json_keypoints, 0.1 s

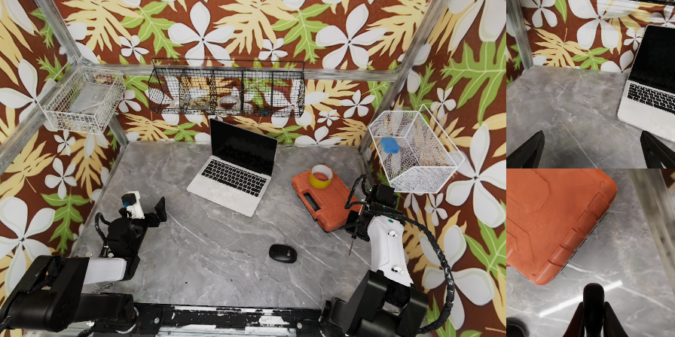R 266 -409 114, 29 -10 -95, -42 -91 -3, 17. L 345 298 130, 99 0 -16, 2 -99 11, 94. Camera -88 -75 888, 61 1 -79, 3 -100 0
{"right": {"points": [231.4, -396.7, 228.1, 274.2, -392.0, 114.6, 258.7, -426.1, 113.5]}, "left": {"points": [226.3, 298.1, 149.6, 345.9, 241.6, 136.5, 343.6, 355.2, 124.4]}}

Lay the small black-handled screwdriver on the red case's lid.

{"right": {"points": [268.4, -391.6, 231.8, 310.9, -394.7, 118.5, 295.9, -422.8, 118.1]}, "left": {"points": [226.3, 298.1, 149.6, 345.9, 241.6, 136.7, 343.7, 355.2, 124.5]}}
